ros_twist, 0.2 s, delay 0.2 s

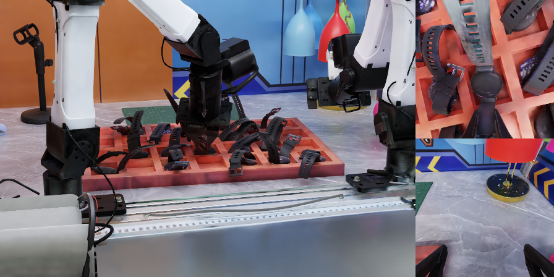R 374 -317 82, 91 -15 -40, -14 -99 4, 96. L 190 29 51, 45 -7 -89, -31 -95 -8, 20. Camera -1071 299 471, 93 -21 -30, -22 -98 0

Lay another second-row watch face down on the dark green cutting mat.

right_twist: {linear: {x: 0.000, y: 0.000, z: 0.000}, angular: {x: 0.00, y: 0.00, z: 0.00}}
right_gripper: {position: 0.096}
left_twist: {linear: {x: 0.113, y: 0.012, z: 0.176}, angular: {x: 0.05, y: 0.01, z: 0.01}}
left_gripper: {position: 0.014}
